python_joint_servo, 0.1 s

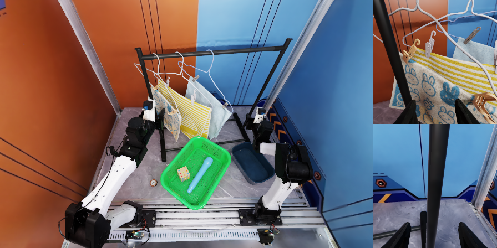R joints -7 105 50 49 -3 0, 513 -361 183, 99 -8 -8, -8 -100 0, 59. L joints -17 67 56 11 -2 2, 387 183 368, 96 -28 0, -28 -96 -4, 50. Camera -129 54 877, 64 -1 -77, -1 -100 0
right.servo_j([-0.124, 1.839, 0.876, 0.860, -0.047, -0.003])
right.gripper.move(0.059)
left.servo_j([-0.303, 1.162, 0.977, 0.183, -0.041, 0.043])
left.gripper.move(0.050)

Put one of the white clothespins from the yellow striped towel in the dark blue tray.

right.gripper.move(0.060)
left.servo_j([-0.297, 1.209, 1.177, 0.009, 0.063, 0.028])
left.gripper.move(0.048)
